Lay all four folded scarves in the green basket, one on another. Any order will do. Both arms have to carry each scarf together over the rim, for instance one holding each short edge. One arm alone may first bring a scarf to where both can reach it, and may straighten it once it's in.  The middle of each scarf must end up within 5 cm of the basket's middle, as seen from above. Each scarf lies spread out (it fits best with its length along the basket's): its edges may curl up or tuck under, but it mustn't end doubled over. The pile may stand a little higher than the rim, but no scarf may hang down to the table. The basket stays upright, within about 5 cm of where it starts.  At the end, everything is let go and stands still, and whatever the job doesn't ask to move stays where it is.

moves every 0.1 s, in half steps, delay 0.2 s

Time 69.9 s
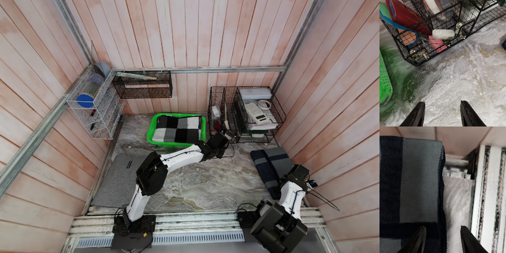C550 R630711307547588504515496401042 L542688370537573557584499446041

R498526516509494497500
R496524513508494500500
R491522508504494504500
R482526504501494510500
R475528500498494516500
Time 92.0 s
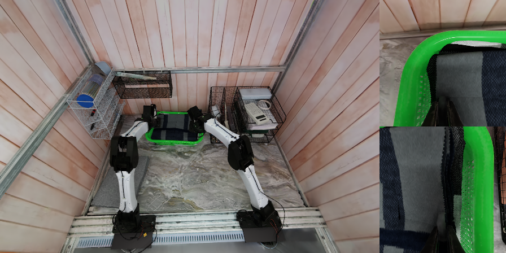C550 R510697411489586550599516494013 L442696428505573568600498495012

R502502487496496499500 L499494504
R504500487494496497500 L491494506
R504502487494496497500 L489494505
R507464482494498497500 L489460497
R509428475494498497500 L489426488
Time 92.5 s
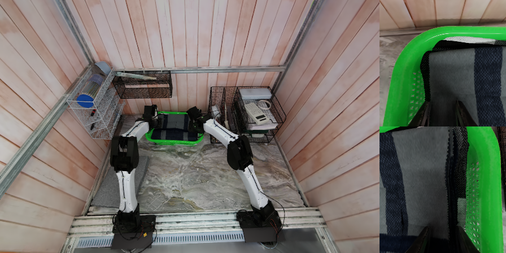C550 R509698412488585552598518493030 L444696427506574567600497494029

R494418456500496497500 L476418473506506503500
R478424443507496496500 L465410456508512503500
R478440443510496496500 L460412458514512500500
R469432439518496499500 L454422455518514499500
R467424443525498503500 L444430462524516499500
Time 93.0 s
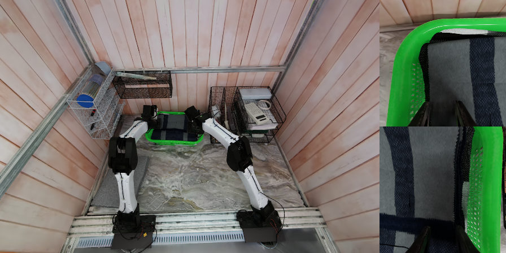C550 R505695402489588545599513498030 L444693420511577563599496488029

R464426443527500505500 L443436464525518500500
R459428440527500505500 L444428471531518501500
R456430443528500506500 L445428469532520502500
R459432446530500508500 L448432467532520502500
R463428453532502508506 L447436468531522501506
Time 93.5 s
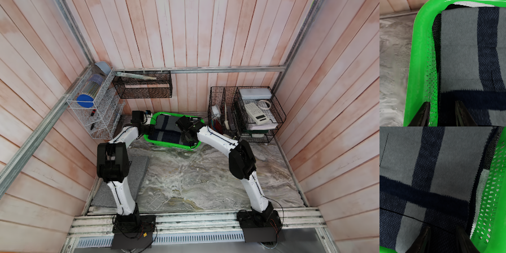C550 R496693386490586549599509505030 L437693408521576562597492478029

R467424460534504509506 L444442465530520502506
R465428456530504508500 L440448464530518505500
R464432451530504508500 L433460456528516506500
R466436450530504508500 L430470454524516507500
R471434456530506508500 L441468457527520505500
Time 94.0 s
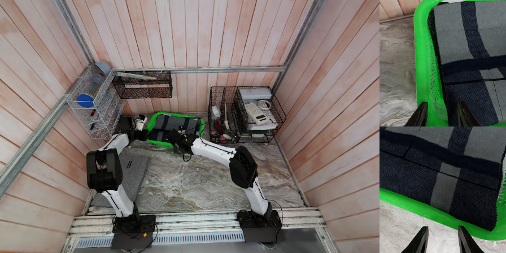C550 R486692371488582556599506513036 L430691397533570564593489464035

R471426458531506509500 L446466455527520508500
R470422460531506512500 L443478447524520507500
R471424458530506510500 L450476451524522505500
R470426457530506510500 L456468454527524505500
R470428454530506510500 L457464453530526505500
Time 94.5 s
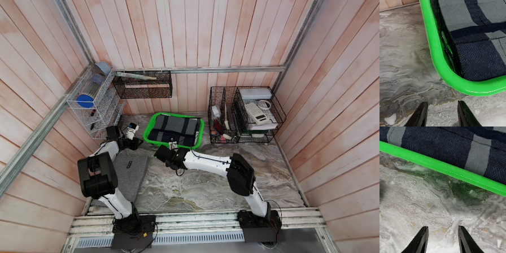C550 R477692355486577562598502519036 L420695386542566562588487454035

R471432458528508509500 L460468450528526506500
R468434458528508509500 L460472447527526505500
R465438461527508508500 L461476446527526505500
R468454464527508505500 L464480448524526505500
R482464481521508502500 L474484461520520503500
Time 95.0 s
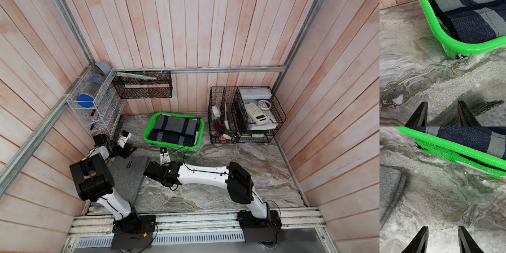C550 R468686341482571568597502524036 L412696376551560561581489442035

R490466490521508502500 L479486470517518503500
R493460496520510503500 L478480477518516505500
R489456497520510506500 L471476481518514505500
R487456496518508507500 L471476484518510505500
R492460497517506506500 L475478488515508505500
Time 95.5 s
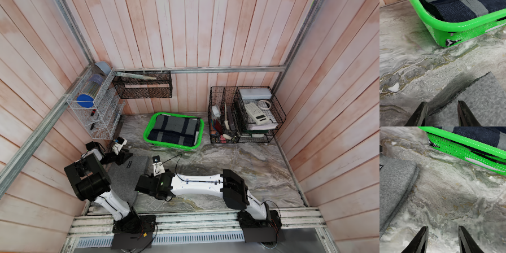C550 R463687333482567572597498525036 L409698368559557558574490434035

R496462504515508505500 L479478490515508505500
R496460510517508506500 L476476493514506506500
R496462510515508507500 L475476494513504504500
R497462506514508506500 L476476493513504504500
R494462506514506506500 L477478494513504504500
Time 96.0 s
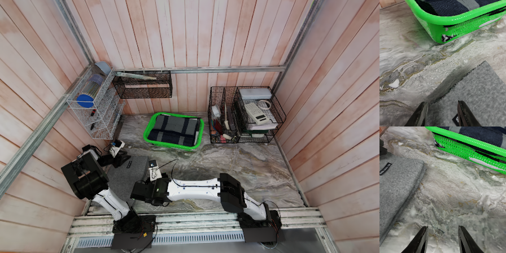C550 R461686328482565574596497526036 L408698365562555556571492430035

R497462511514508506500 L480478497511502503500
R503464517514508506500 L482478501511500503500
R504462521513508507500 L482476504511498503500
R504462521513508507500 L480476505511498503500
R504462521513508507500 L480476505510496504500
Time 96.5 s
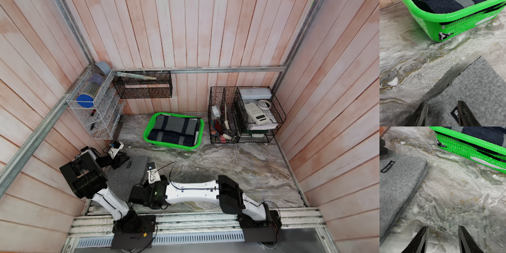C550 R459686327482564574596496527036 L407698364563555555569493428035

R504462521513508507500 L480476505510496504500
R502466520511506506500 L484478504508498503500
R501472516508504506500 L490480504507500504500
R501480510504504504500 L496484504506500503500
R500486506 L500492500
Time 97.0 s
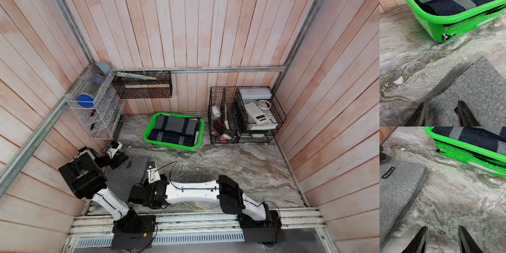C550 R460683328483561578597496525036 L405697364562553557570495429035

R500488503 L500494500
R501496501 L500494500
hold
hold
hold
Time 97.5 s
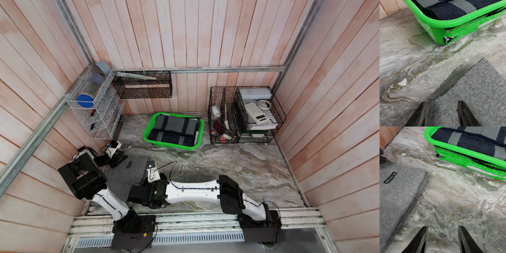C550 R459682329482559578597498524036 L405695365562553558570497428035

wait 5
L501528496
L500548494
L500562492500502500500
L497564494
L497556497
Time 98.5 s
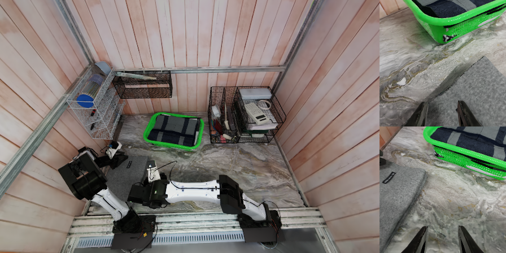C550 R460682329483560578597497523036 L405698364562553558570498429035

L500550497
L500544497
L500544497
L501542496
L501538496
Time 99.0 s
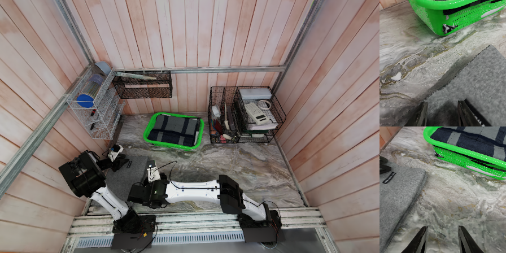C550 R460682329483560578597497523036 L404705363561553558570499428035

L502538493493502498500
L502542490490502501500
L500542489487502501500
L500540489487502501465
L500540489487502501465
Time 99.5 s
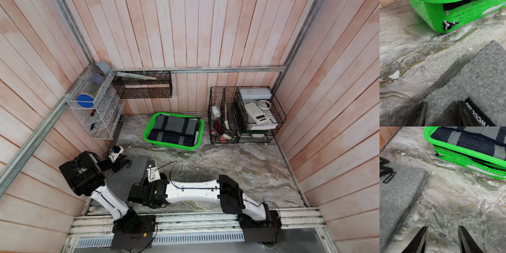C550 R459682329483560578597497524036 L404706364562552559569499428035

L500542489486502503485
L499540487486502505492
L499540487487502504492
L499538487487502504492
L500534489487500504492
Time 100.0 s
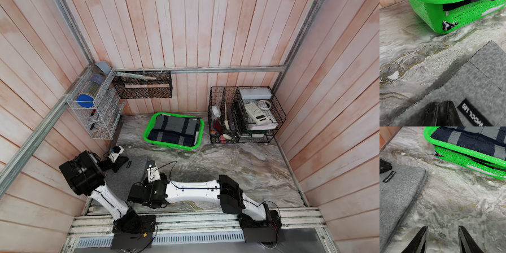C550 R459682329483560578597498524036 L405706364563551559569498428009

L500534489487500504492
L500534489487500504492
L500534489487500504492
L500534489487500504492
L500534489487500504492
L500534489487500504492
L500534489487500504492
L500504492490500504492
R497500500 L503474494490498504492
L502474493490498504492
L507452499494490503492
R499504501 L510430507500480500492
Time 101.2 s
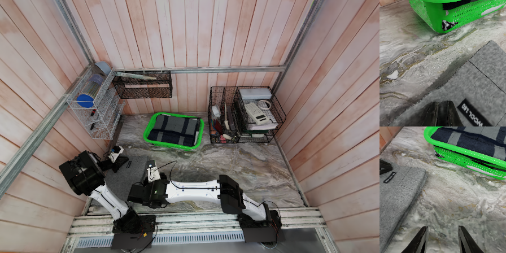C550 R459681329482560578597499524036 L404706363562553558569497428009

R497506500 L513432510503466497492
R496508501 L514446512503456497492
R493514501500498497500 L511468514503450494492
R492524500 L501476521504446496492
R487534501 L487476524506444497492
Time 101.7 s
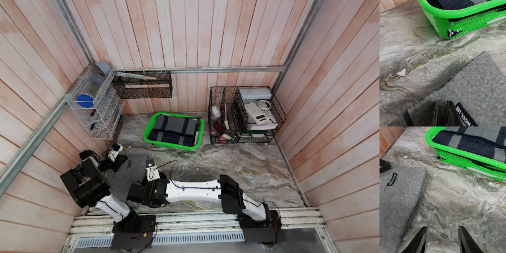C550 R459680329481559578597500524036 L407699361550556566582496442009

R483542503 L478472526510442502492
R480552502500496494500 L471468528511442503492
R479566504500496494500 L468466528513440504492
R476578504500494492500 L466464528514440503492
R479588504499494490500 L464462526515442505492
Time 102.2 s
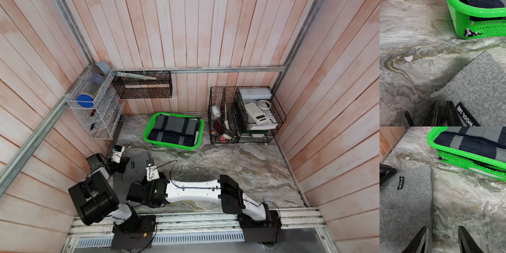C550 R457679329479559578597503524036 L407701360526559576596494472009

R483584503499496487500 L467462523517454506492
R487580501500496489500 L467460523517458506492
R490574501500496489500 L471460522515462507492
R490570501499496490500 L476458521517464509492
R492568500500498489500 L478458521518470507492
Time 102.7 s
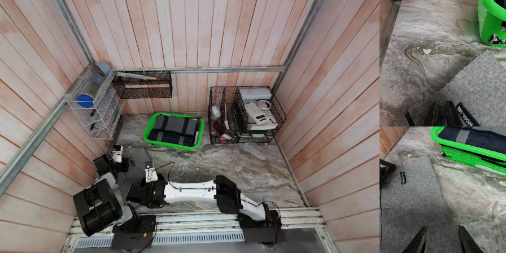C550 R454685329478559578597503525036 L405701361505560580600495498009

R493570501500498489500 L478460518518468507492
R496574501499498487500 L478460518518466507492
R496572501500498489500 L481458518518462507492
R497568500500498489500 L481456518518468507492
R499566501499498487500 L480456517520476506492
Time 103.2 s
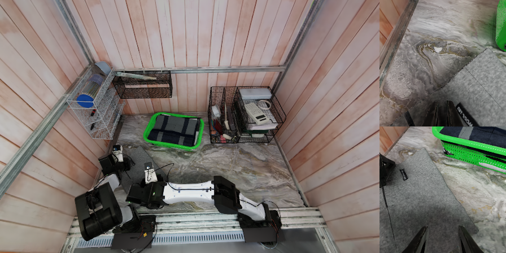C550 R453688329477558578597504526036 L404702361491561578599497514009

R500562500499498487500 L480458517520482506492
R501558501499498487500 L484458518520488506492
R501556501500498489500 L488456520520492506492
R501556501499498487500 L491456520520494506492
R503550500500498489500 L493458518520496506492
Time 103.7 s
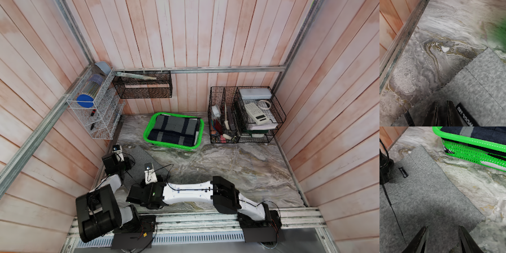C550 R453690330477559578597503526036 L403701361484561577597497523009

R501534499500498492500 L493466515515498505492
R501510499 L494478511511500503492
R497494500 L497486508507500504492
R497492500 L500490506
R500492500 L500496503
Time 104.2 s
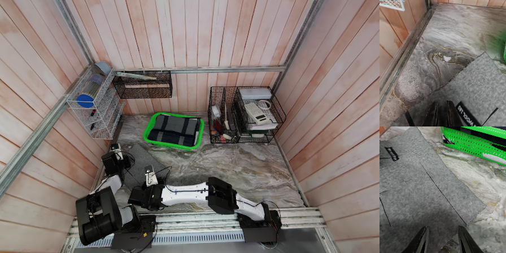C550 R453697330480560577596498527036 L402697363481555581597498524009

R500492500
R500494500
R500494500
R500494500
R500494500
R500494500
R500494500
R500494500
R500494500
R500494500
R500494500
R500494500
R500494500
R500494500
R494516520
R489538541
R488538539
R488558545
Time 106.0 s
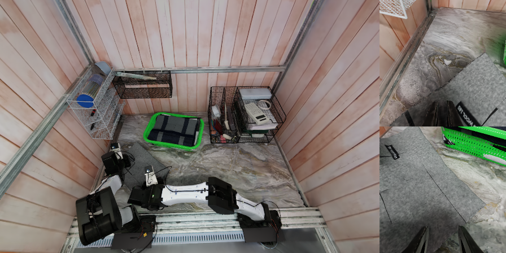C550 R452697331479559578596499527036 L402696363480554582597498525009

R487574538
R484586532499496493500
R488580522497496491500
R493572513497498494500
R494566503
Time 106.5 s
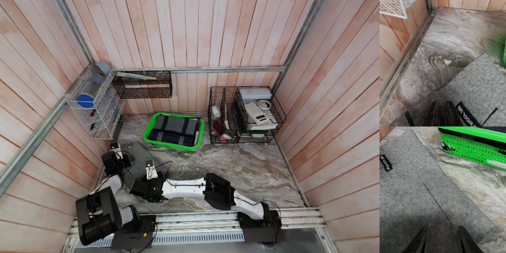C550 R451702340479558578597500525036 L402696363480554582597499525009

R496564499
R499566496497498494500
R501564496496496493500 L504498496
R501560496494496491500 L507492493
R503556494494496491500 L510488490
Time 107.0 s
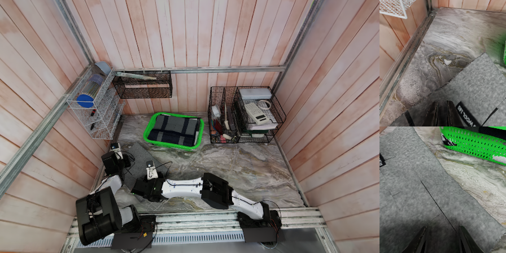C550 R450706341479558578597501526036 L402696363480554582597499525009

R503554494494496491500 L510488490
R503554494494498491500 L509494492
R503554494494498491464 L506502492
R504552496496498490464 L504506493496500496492
R504552496496498490486 L504506496496500496492
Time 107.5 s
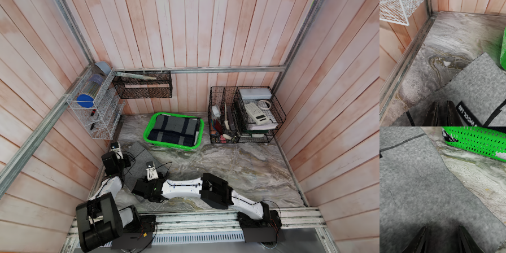C550 R450707340478559578596500527015 L403693362479552582597500525009

R504550496496498490492 L504506496
R504548496494498491492 L504504496
R503544497496498493492 L504504499
R503542497496498493492 L504504499
R504540496496498493492 L504504499
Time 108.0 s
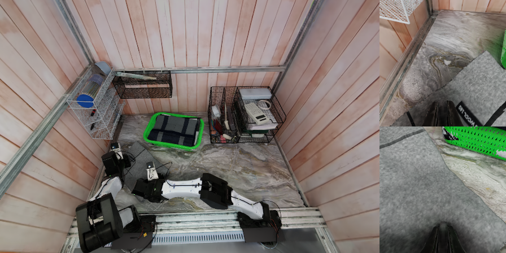C550 R450708340479559578596500526009 L403693362479553582597500525009

R504540496496498493492 L503504500
R503538494496498493492 L503504500
R504540496496498493492 L503502500
R504538496496498493492
R503538494496498493492
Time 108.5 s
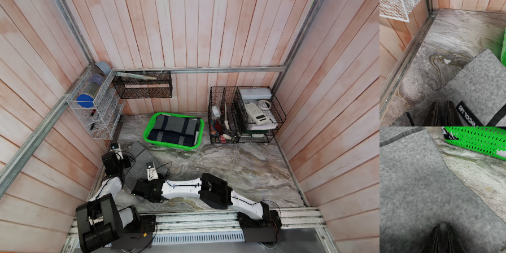C550 R450708340479559578596500526009 L403694361479554581597500525009

R503538494496498493493 L503498503
R503538494496498493493 L501496504
R503538494496498493493 L501498504
R503536494496498493493 L501496504
R503536494494498494493 L501498501
R503536494494498494493
R503536494493498493493
R503536494494498494493
R506512503494488494493 L497482494501492499492
R507486510496480496493 L493464487501484499492
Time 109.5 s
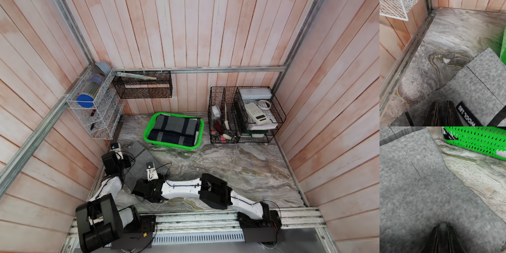C550 R450708340479559578597499526009 L403694361480555581597499525009

R507450519497476497493 L495442483501480501492
R504416524499476499493 L496428482500478503492
R502376523500476503493 L492412483501474504492
R500338520504476510493 L483400483501470507492
R498352510504482513493 L476424484503472509492
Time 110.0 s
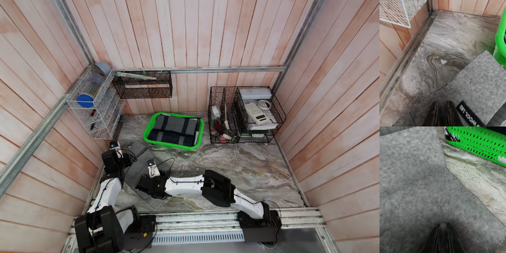C550 R452706344475562575593495535009 L406686360479556580596495528009

R510344510507482513493 L476418481501470510492
R520342509505482511493 L482416478500468508492
R534328518507480513493 L495398480501468510492
R529350516508486514493 L488414484505472511492
R536342518508486517493 L489418483504468510492
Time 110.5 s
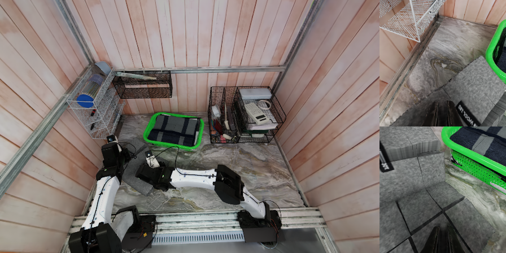C550 R453687347465562571589498546009 L409671359472557577593495537009

R524384507508488514493 L481452480501472510492
R517416500507490510493 L476462484501474510492
R510436499506494509493 L469476488503478511492
R506442497504496510493 L468480490503482511492
R507440499505498511493 L470476495505484511492
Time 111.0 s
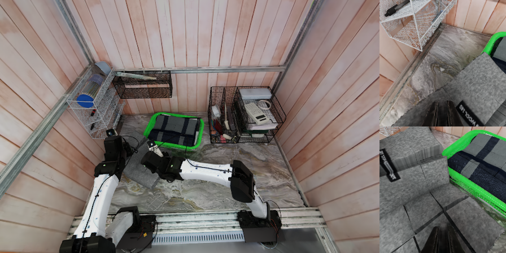C550 R456674349459560569586499551009 L412664357467558575590496543009

R506438500505500514493 L473472498507486510492
R504438501505502514493 L477474500507488510492
R503446503505502514493 L480478500506490509492
R500464503504502510493 L486486500506492506492
R499484504503502506493 L493490501504496504492
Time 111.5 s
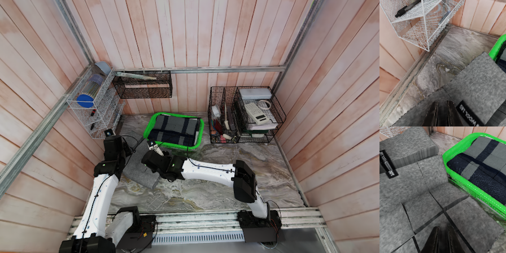C550 R457669349457558569585501552009 L409662357462556573588499547009

R497498503 L497492503
R497502503 L500496503
R497502503
R499502504
R497502503
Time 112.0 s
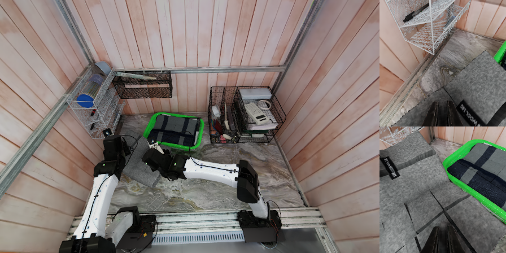C550 R457667349456556570585503552009 L408660357459554573587500549009

R500502503
R500504503
hold
hold
R499504501
R499504501
